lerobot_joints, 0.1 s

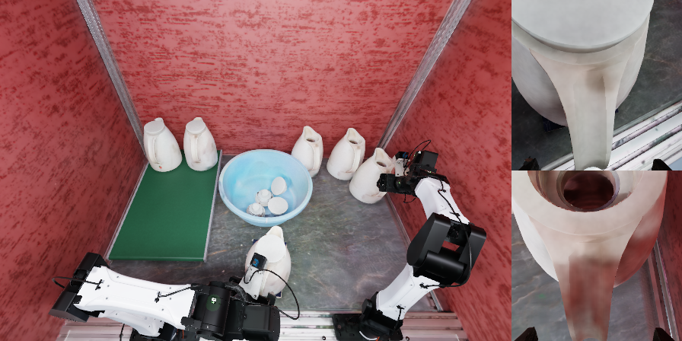R joints -25 102 84 -36 -10 -14, 434 -474 175, 61 -10 -79, -13 -99 2, 67. L joints -98 69 59 -57 -36 -67, 60 35 187, 54 -38 -75, -45 -88 13, 68. Camera -125 66 867, 67 -3 -74, -2 -100 3
{"right_j1.pos": -25.3, "right_j2.pos": 101.7, "right_j3.pos": 84.5, "right_j4.pos": -36.4, "right_j5.pos": -10.0, "right_j6.pos": -14.4, "right_grip.pos": 75, "left_j1.pos": -97.9, "left_j2.pos": 69.0, "left_j3.pos": 58.5, "left_j4.pos": -57.1, "left_j5.pos": -35.9, "left_j6.pos": -67.0, "left_grip.pos": 76}

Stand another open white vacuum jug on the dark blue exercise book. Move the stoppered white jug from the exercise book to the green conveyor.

{"right_j1.pos": -24.6, "right_j2.pos": 105.5, "right_j3.pos": 86.6, "right_j4.pos": -36.1, "right_j5.pos": -10.0, "right_j6.pos": -13.7, "right_grip.pos": 76, "left_j1.pos": -95.2, "left_j2.pos": 73.8, "left_j3.pos": 59.7, "left_j4.pos": -56.8, "left_j5.pos": -36.1, "left_j6.pos": -67.2, "left_grip.pos": 76}
